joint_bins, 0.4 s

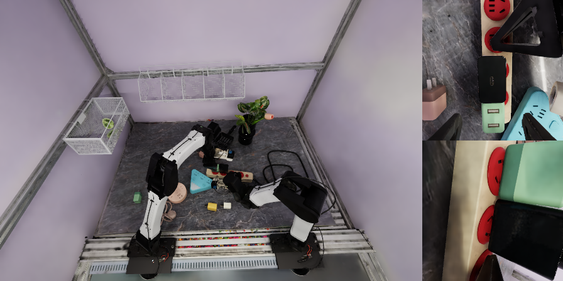R joints 51 103 35 29 37 -65, 323 -65 41, 86 11 -50, 50 7 86, 0. L joints -33 127 115 -73 16 68, 354 17 97, -9 -27 -96, -98 21 3, 62. Camera -111 26 876, 62 1 -78, -3 -100 -3

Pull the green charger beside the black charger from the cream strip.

128 128 128 129 129 128 0 128 128 113 144 128 128 171
